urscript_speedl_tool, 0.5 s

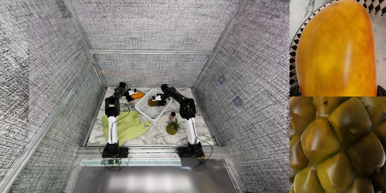R 154 830 612, -42 90 11, -13 -18 97, 92. L -131 829 695, 55 75 36, 28 25 -93, 92. Camera 882, 1 77 64, 100 -1 0

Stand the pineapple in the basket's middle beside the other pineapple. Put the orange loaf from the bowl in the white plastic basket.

speedl(in_tool([0.002, 0.001, 0.000, 0.00, 0.00, -0.01]), a=5) # right
rq_move(0) # right
speedl(in_tool([0.000, 0.000, 0.000, 0.00, 0.00, 0.00]), a=5) # left
rq_move(0) # left
